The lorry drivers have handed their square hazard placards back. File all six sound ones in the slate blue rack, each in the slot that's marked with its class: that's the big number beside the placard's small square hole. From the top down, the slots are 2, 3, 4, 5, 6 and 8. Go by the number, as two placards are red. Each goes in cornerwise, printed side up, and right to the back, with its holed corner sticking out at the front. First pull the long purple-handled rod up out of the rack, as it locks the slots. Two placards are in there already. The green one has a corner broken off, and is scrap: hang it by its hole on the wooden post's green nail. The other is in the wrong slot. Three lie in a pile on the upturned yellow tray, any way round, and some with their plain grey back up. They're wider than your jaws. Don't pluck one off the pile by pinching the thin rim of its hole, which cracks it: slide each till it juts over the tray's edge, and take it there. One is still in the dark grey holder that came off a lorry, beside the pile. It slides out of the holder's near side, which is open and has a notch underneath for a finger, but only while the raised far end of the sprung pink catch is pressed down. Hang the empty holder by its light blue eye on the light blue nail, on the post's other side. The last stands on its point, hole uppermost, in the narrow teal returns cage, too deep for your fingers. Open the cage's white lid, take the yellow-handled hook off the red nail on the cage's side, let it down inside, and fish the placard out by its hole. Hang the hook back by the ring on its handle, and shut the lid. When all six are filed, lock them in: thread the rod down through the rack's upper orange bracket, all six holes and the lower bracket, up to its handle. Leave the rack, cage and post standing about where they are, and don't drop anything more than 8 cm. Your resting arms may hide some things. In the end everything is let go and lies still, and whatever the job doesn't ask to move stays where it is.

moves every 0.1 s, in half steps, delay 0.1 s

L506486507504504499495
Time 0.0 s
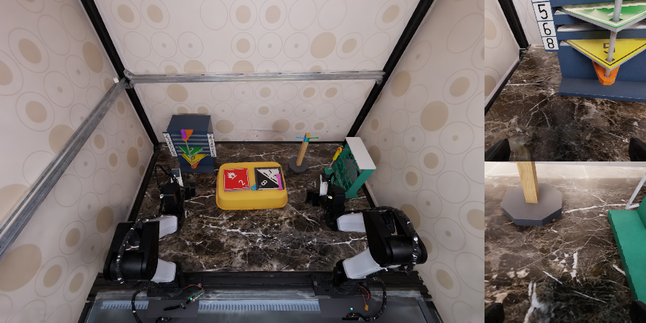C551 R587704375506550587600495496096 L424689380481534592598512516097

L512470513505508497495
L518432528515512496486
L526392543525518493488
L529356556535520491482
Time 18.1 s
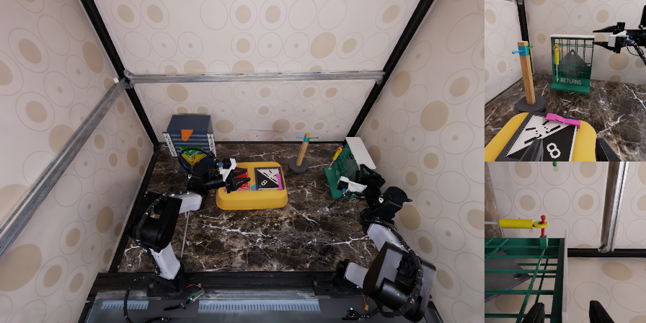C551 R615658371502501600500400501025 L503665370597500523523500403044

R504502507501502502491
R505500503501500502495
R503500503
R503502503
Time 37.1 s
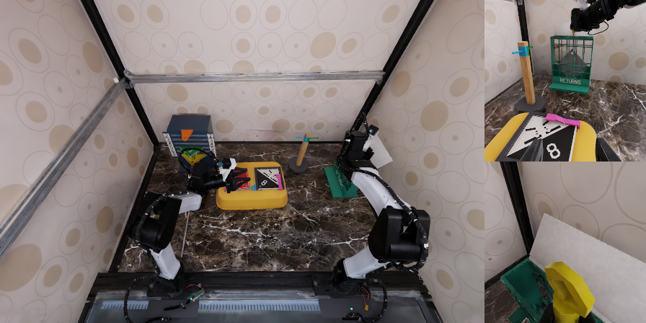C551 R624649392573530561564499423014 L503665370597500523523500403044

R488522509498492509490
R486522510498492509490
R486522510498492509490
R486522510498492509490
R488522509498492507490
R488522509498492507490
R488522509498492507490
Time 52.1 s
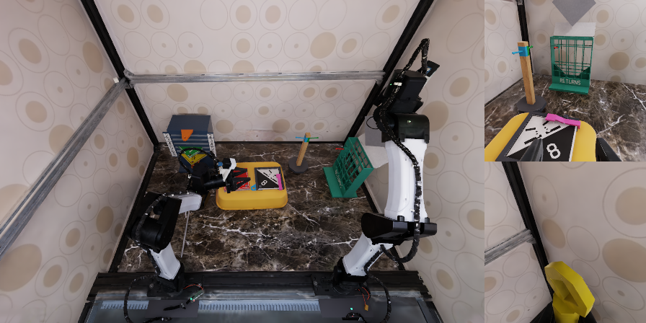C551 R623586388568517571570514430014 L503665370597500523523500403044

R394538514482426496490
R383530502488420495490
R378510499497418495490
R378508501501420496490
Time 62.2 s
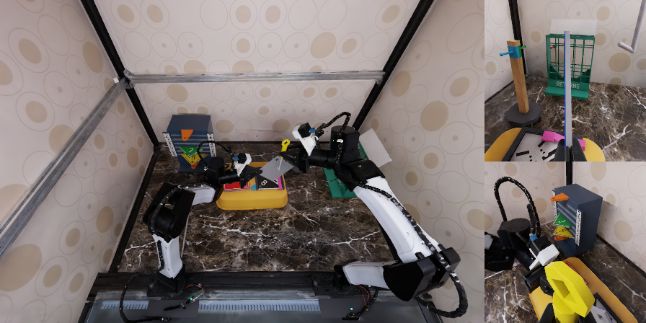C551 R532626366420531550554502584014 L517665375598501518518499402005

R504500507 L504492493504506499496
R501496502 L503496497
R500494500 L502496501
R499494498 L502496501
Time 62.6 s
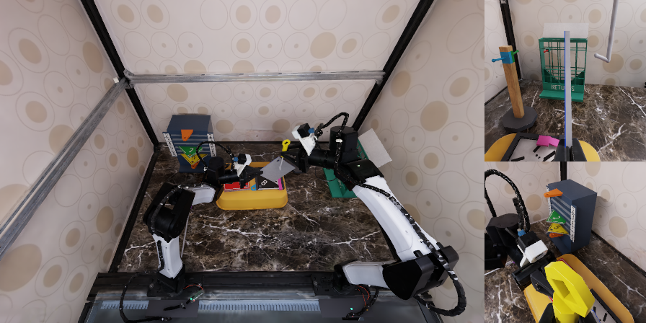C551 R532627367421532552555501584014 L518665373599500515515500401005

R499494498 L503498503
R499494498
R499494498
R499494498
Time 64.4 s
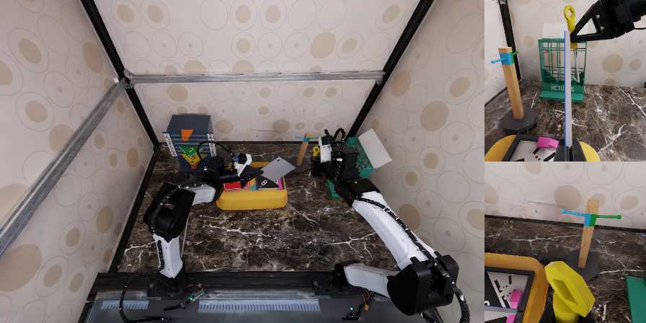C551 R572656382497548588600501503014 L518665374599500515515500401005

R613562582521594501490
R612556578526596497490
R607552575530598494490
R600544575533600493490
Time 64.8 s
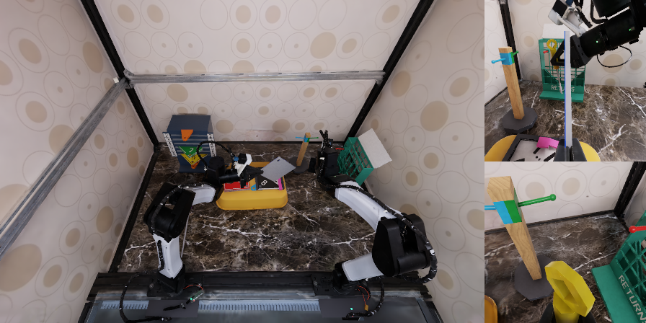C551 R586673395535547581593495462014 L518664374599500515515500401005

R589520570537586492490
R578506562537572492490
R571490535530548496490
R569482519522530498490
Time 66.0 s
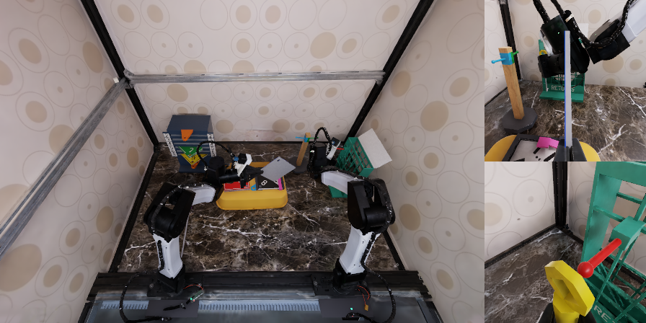C551 R604679408568534565570499428014 L518665374599500515515500401005

hold
hold
R498506499
R498506499
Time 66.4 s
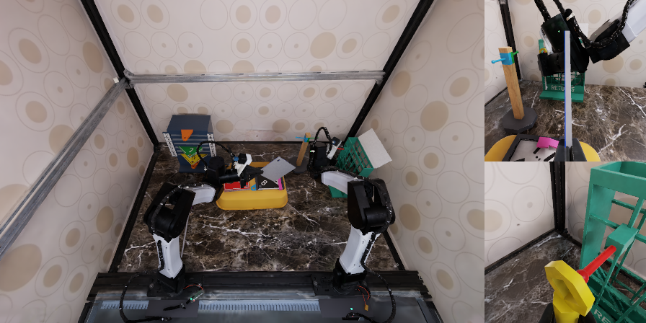C551 R604678408568532565569500428014 L518665374599500515515500401005

R498506499
R498506499
R498506499
R498506499
R498506499
R499506498
R500504500
R500504500
R504504499
R510504499
R514502498
R516502500
R518502499
R523502500
R523500500
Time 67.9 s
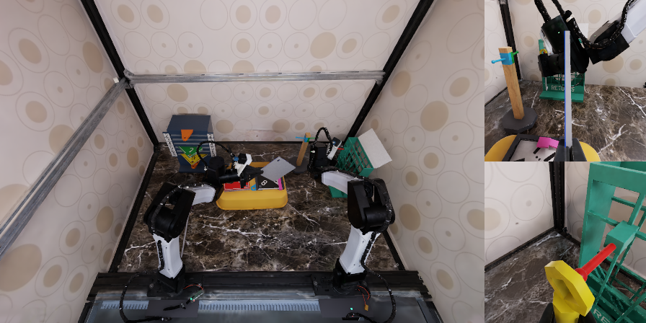C551 R605679407569533565569500427014 L518665374599500515515500401005

R521498501
R515496500
R511496501
R506496500
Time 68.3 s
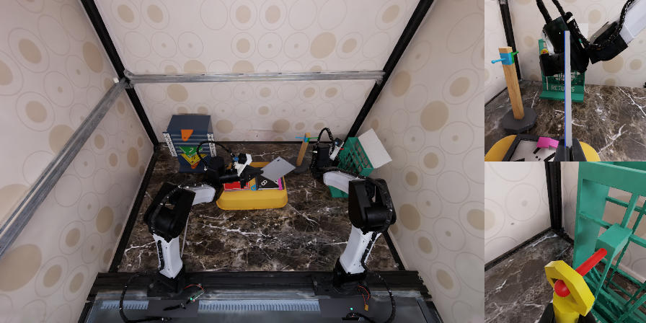C551 R607680407569533565569500427014 L518665374599500515515500401005

R506494500
R508494500
R508494500
R506494500
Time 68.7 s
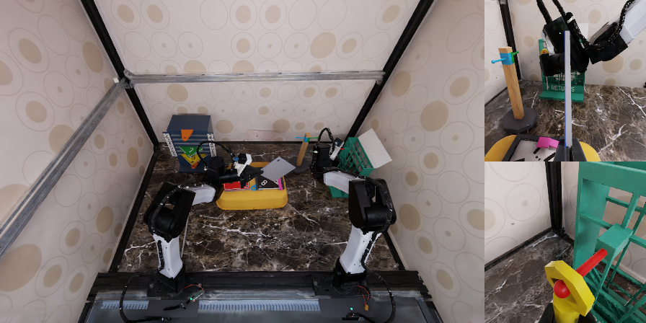C551 R608680407568533565569499428014 L518665374599500515515500401005

R502492501
R498490501
R498492501
R500492500
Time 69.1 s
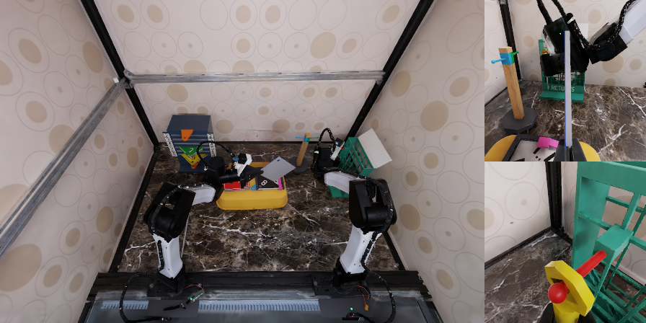C551 R608680408568533565570499428014 L518665374599500515515500401005

R500492500
R500492500
R499494498
R500494500
R499494498
R502494499
R502496499
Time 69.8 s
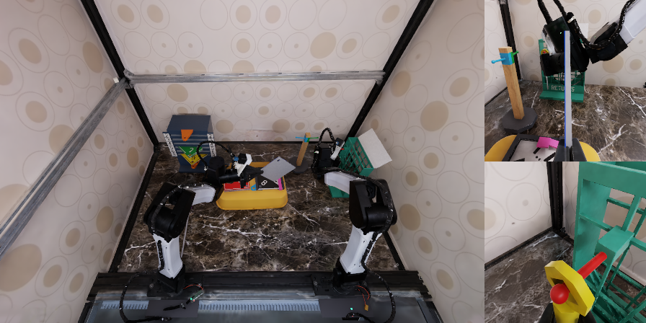C551 R608680408568533566570500429014 L518665374599500515515500401005

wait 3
R506500500
R513500501
R515504500
R513508501
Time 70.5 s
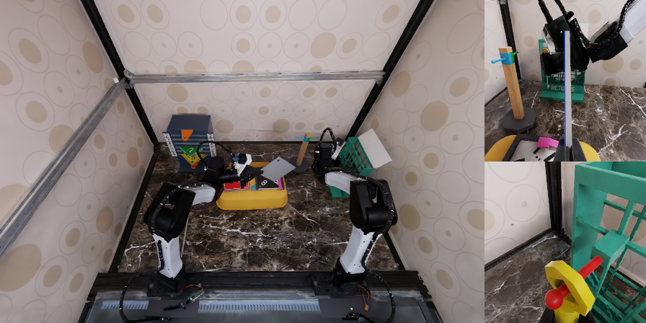C551 R610679407568533565569500428014 L518665374599500515515500401005

R506508500500500500521
R501508502500500500521
R499506502500498500517
R499506502
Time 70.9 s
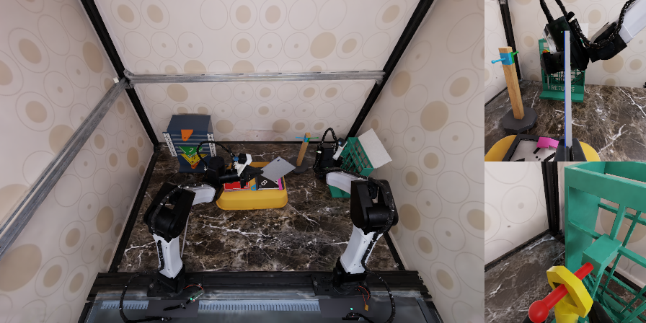C551 R610679407568533565569500428034 L518665374599500515515500401005

R498508501
R498510501
R491506488498500501500
R482500478498502501500
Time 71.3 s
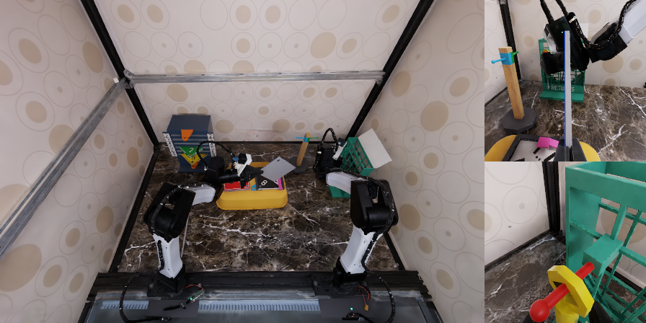C551 R610680407568533566569500428034 L518665374599500515515500401005

R463488460
R449472447
R450458428500498500500
R463454417500494500500
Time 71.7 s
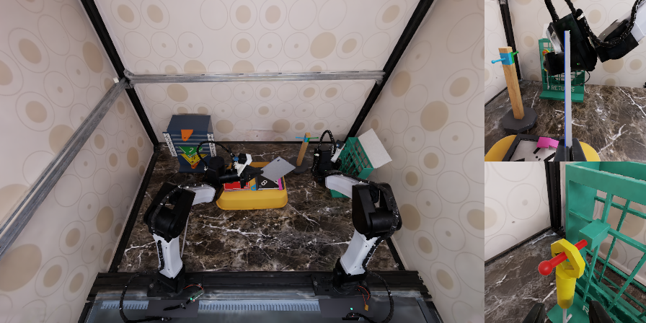C551 R603676401566532568572501430034 L518665374599500515515500401005

R490450401500492500500
R503446396502490499500
R504446398502482499505
R504450404501476498505
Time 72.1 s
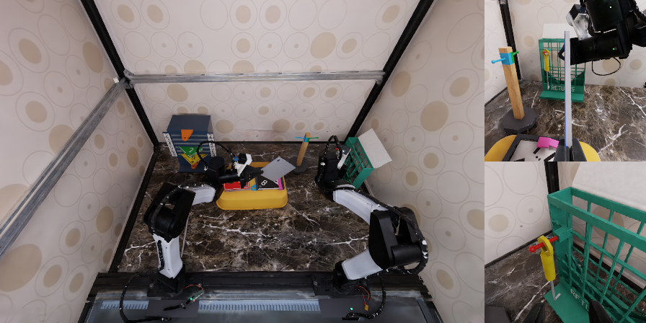C551 R602664384562529573575506434036 L518665374599500515515500401005

R507456417502466499500
R510464427504458499500
R512472443508448498500
R511476454512438497500
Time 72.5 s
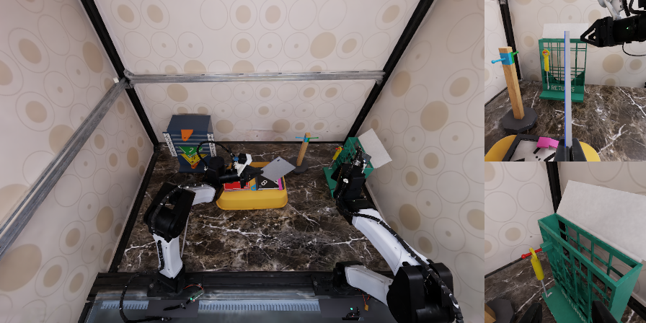C551 R608653368551520583583512446038 L518665374599500515515500401005

R517482469515430496500
R518482481519424495500
R521482492521426494500
R519478501521428494500
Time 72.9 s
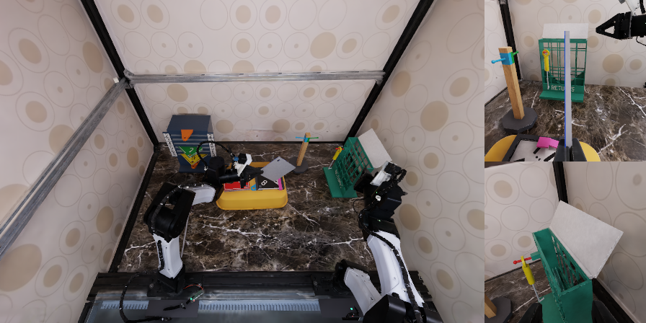C551 R622650360534512593592516465038 L518665374599500515515500401005

R520476513519436495500
R525476518517444495500
R531470523515454496500
R541454522517464493500
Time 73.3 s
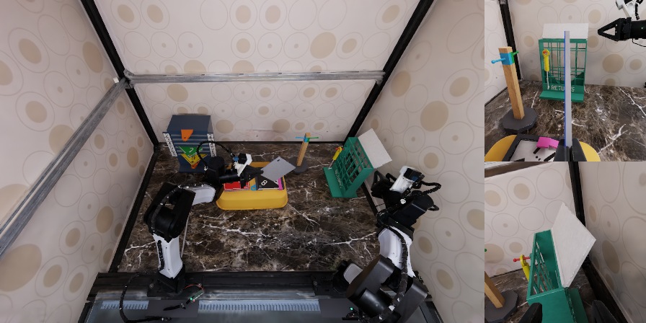C551 R632653361514507599597520485038 L518665374599500515515500401005

R534454520515474494500
R525466516509480496500
R507478513506486498500
R503484510504490499500
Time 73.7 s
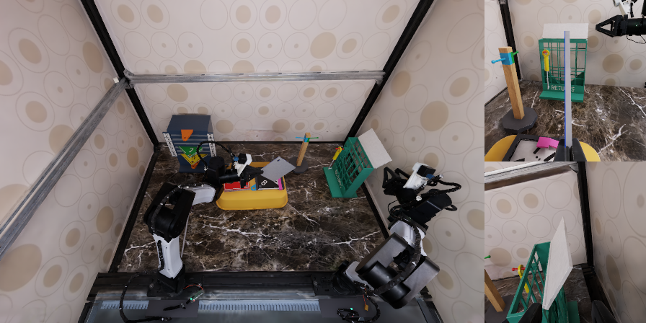C551 R637648362506502600598517494038 L518665374599500515515500401005

R500490508502494501500
R502492508
R504494507
R504496507
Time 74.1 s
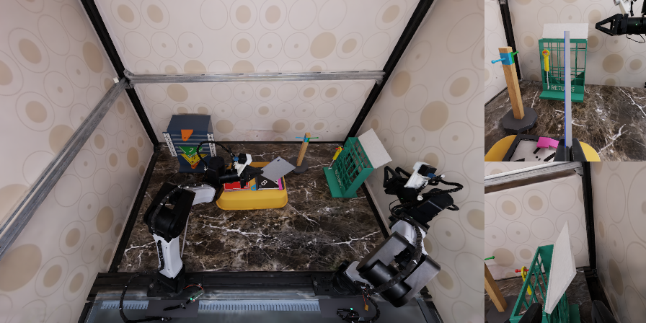C551 R637647363504501600599517496038 L518665374599500515515500401005

R504496507
R503498503
hold
hold
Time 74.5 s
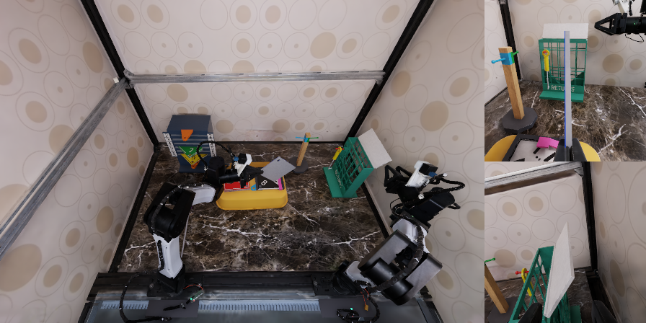C551 R637647363503501600598518497038 L518665374599500515515500401005

hold
hold
R504500515
R506500531
R505500544
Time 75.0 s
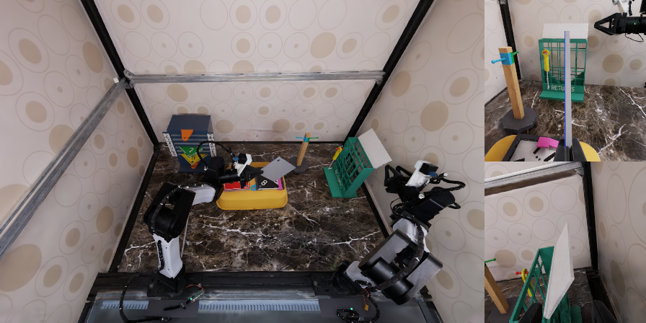C551 R638647365502501600598518498038 L518665374599500515515500401005

R502500547
R502498539502504499486
R504498530502504499486
R505498517502504499492
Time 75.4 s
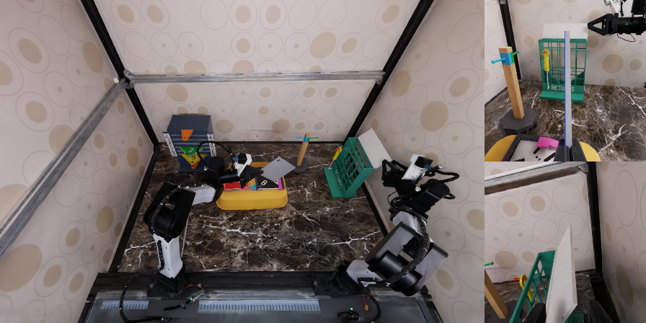C551 R638647371500501600598519500025 L518665374599500515515500401005

R504498509
R495494505499506480493
R485490504498508461493
R462486504499508434492
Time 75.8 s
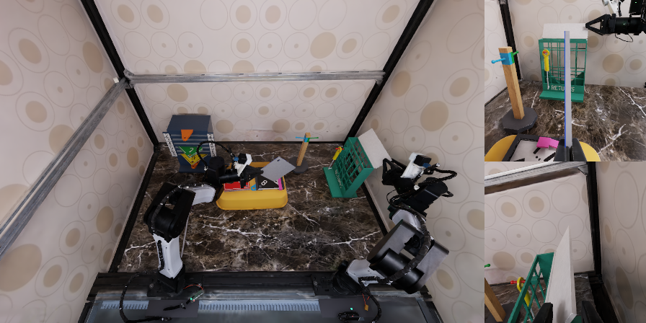C551 R637647373501501600599513499018 L518665374599500515515500401005

R442480499498508414500
R433492495499506403500
R434514495496508400500
R453538496492510401500
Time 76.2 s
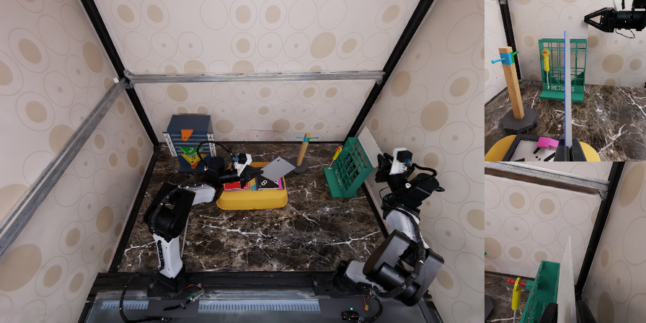C551 R627642373500497600595469499014 L518665374599500515515500401005

R462546498492510399500
R470544496494512398500
R471542493495510396500
R475538492499510395500
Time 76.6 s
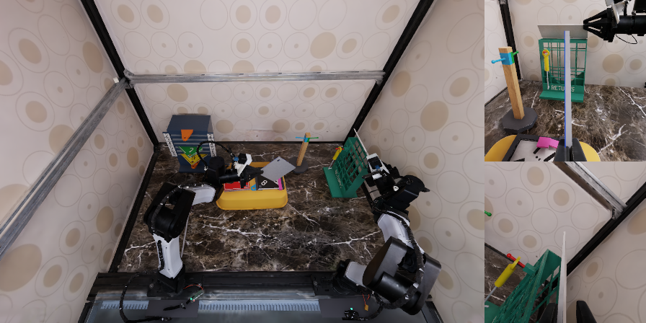C551 R620648374500500600570429500014 L518665374599500515515500401005

R477536490501510392500
R481538491502508396500
R481536491503508400500
R488534493501506417500
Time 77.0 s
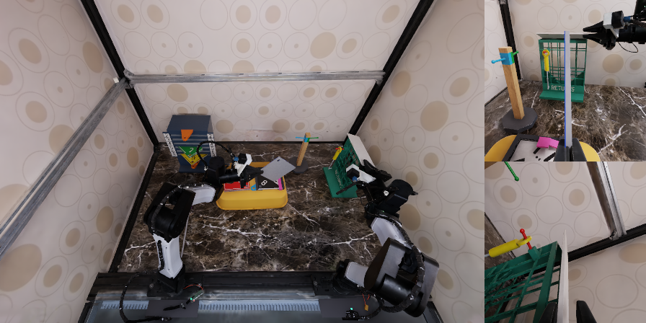C551 R616653373500500600529404500014 L518665374599500515515500401005

R490538494499506432500
R497530497499506457500
R499522496499506473500
R499514496498504486500
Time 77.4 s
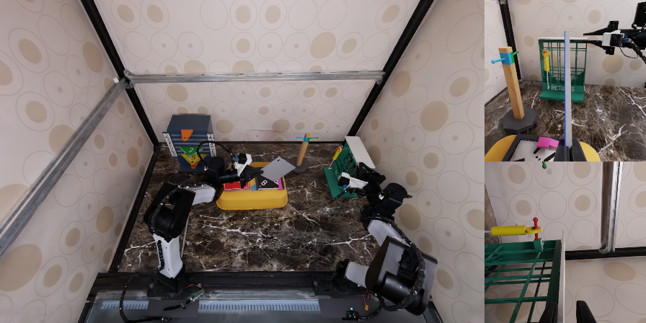C551 R615656373500499600504400499014 L518665374599500515515500401005

R499512496498504492500
R498514494498504494500
R499514496
R499512496
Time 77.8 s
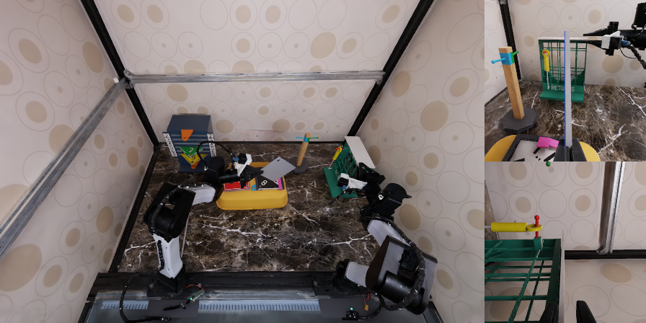C551 R615657373501500600501400500014 L518665374599500515515500401005

R499506496
R499504498
hold
hold
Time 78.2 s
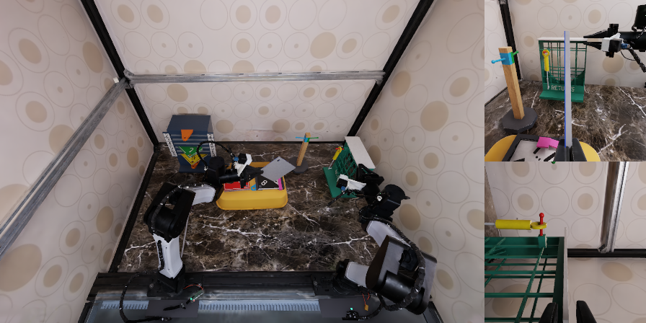C551 R615658373502500600500400500014 L518665374599500515515500401005

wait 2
R496502485499498502500 L480492501520500505496
R492506471497496503500 L459484502540502510496
R490506447496496509506 L427466507570500515496
R490512430494494516506 L401442510595498516496
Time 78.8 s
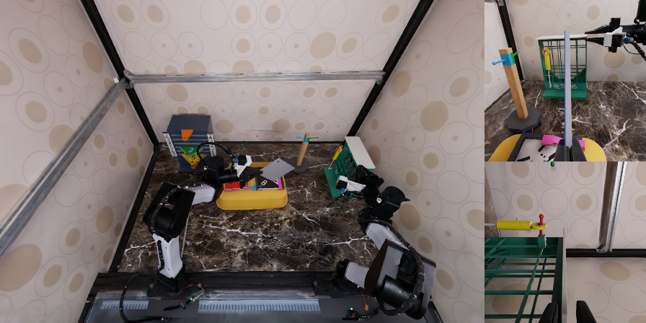C551 R614657369502498600499400498016 L515665375599502515515514402005

R457518447489484546518 L405436500612498518496
R422524471486472572515 L424450487619500520496
R395532495479462594524 L449478472618502525496
R385540503474458604516 L460496467616500525496
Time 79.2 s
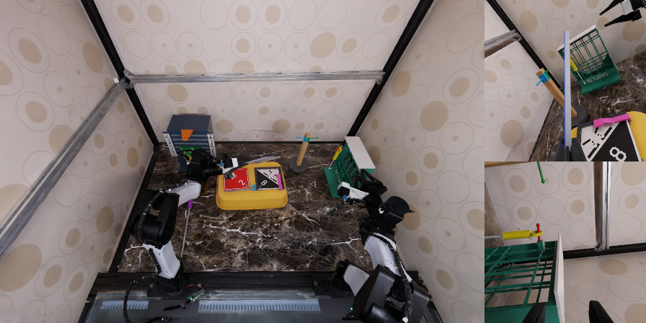C551 R605656362494498600521402499042 L501656377598500521515566426005

R394540505467460608514 L468504465616498523496
R402536505460462608507 L469502467618496523496
R414528504453462605500 L480516462610496518496
R417522505451462604500 L491530457602496517496
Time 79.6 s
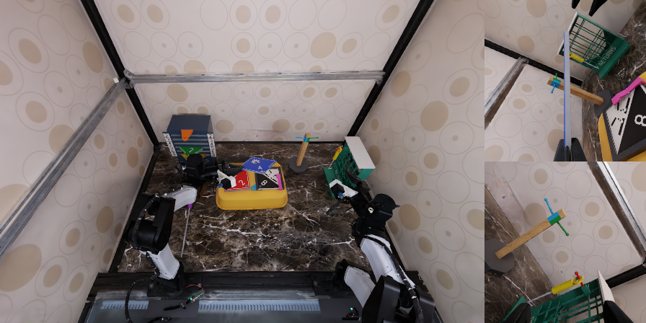C551 R589660363473503596562424520056 L498660372598501521506595469005

R424516510447460603500 L499536459573498512496
R426504511446460601500 L506536467548498508496
R431498512445460597500 L508516481530498504496
R428496509445460595500 L504510493517498502496
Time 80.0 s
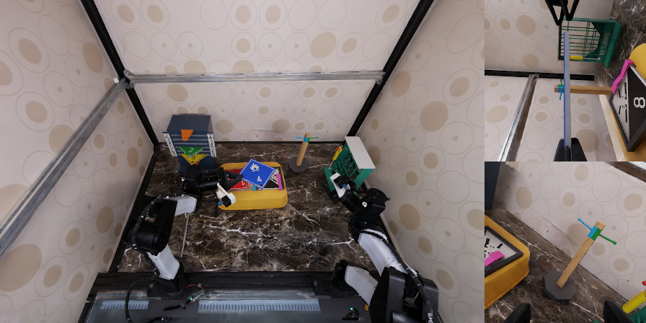C551 R578664365453509588583469547056 L498666366598500521500600498005

R428494509442462592500 L498504501508496500496
R428490509439462589500 L496506501
R428486509435464583500 L498508501
R428486509432464578500 L498510501
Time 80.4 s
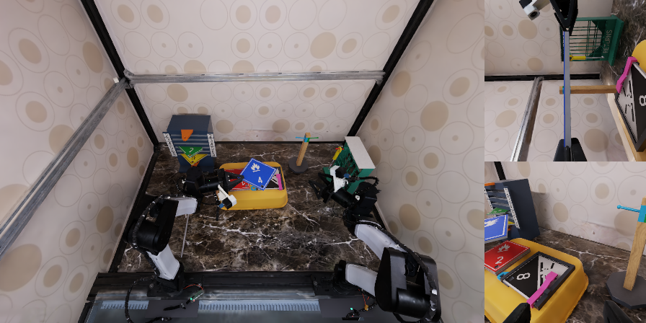C551 R567666366435510576576522562056 L498665366598499522501600503005

R425488507426464573500 L498510501
R427490507421464568500 L498508501
R427488507415462564500 L498504501
R427488507413462560500
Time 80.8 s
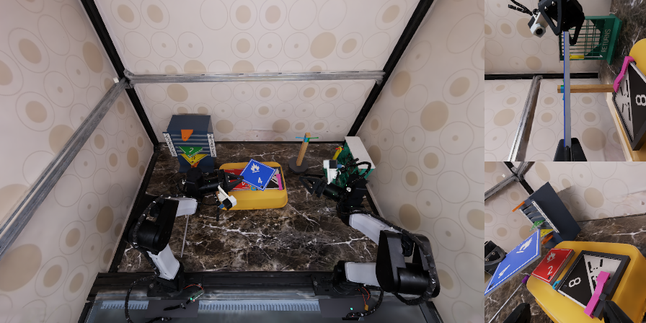C551 R556666368421510560550566556056 L498666366597499523500600502005

R427490507410460559500
R429494504408460557500
R433496505412460552500
R435488505420462550500
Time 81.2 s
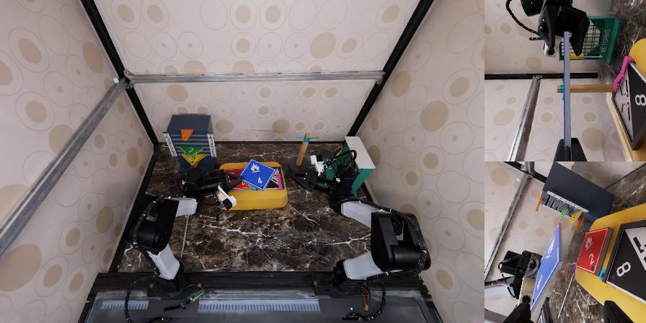C551 R544667370409508540519595525056 L498666366597499523500600502005

R450488505441470536500
R464490503459478525500
R484484502479486516500
R492484502492490508500
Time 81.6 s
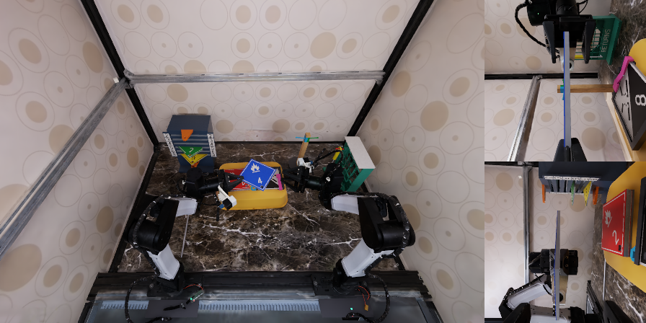C551 R537668370404502529502600500056 L498666366597499523500600502005

R497486503497492505500
R497490505499494502500
R497494505
R499496504
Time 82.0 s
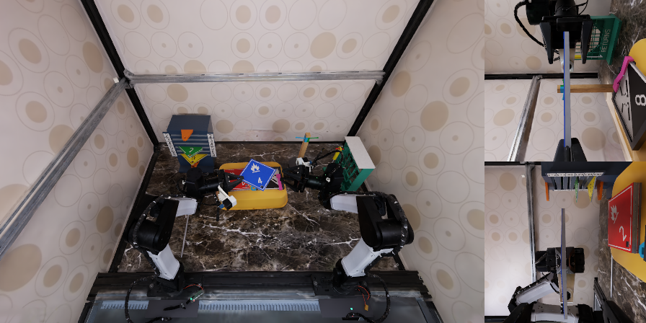C551 R537667370404501528501600498056 L498666366597499523500600502005

R499498504
hold
hold
hold
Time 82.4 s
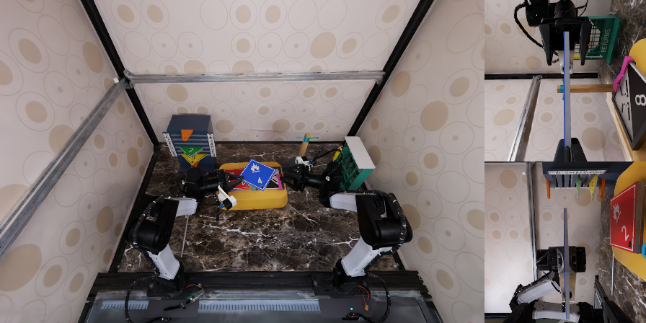C551 R537666371403501526500600499056 L498666366597499523500600502005

hold
hold
R490502509
R477502516
R459504525502502499494
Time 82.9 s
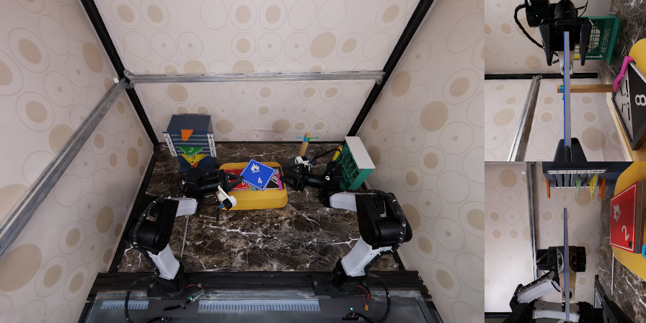C551 R536666371403501525500600499056 L498666366597499523500600502005

R446506529502502499494
R443504527500504500474
R448502524500504500477
R469500516500506500489
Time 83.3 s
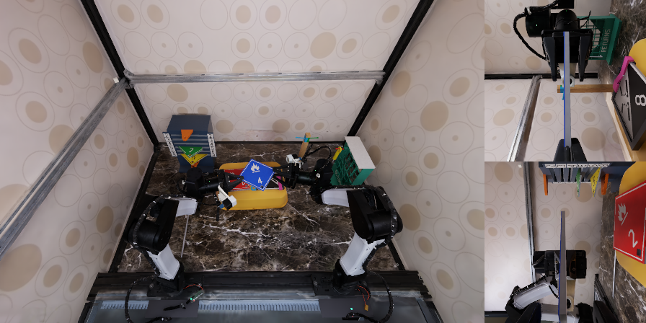C551 R526667374402501521500600499028 L498666366597499523500600502005

R487500514500508500500
R501502512500508500500
R503504510498508501500
R503504510498506501472
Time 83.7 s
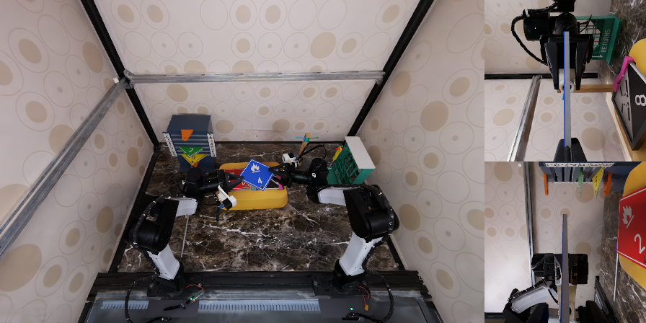C551 R524667374402500522500600500028 L498666366597499523500600502005

R502502508500506500472
R502502506499504498490
R502502506
R502502506
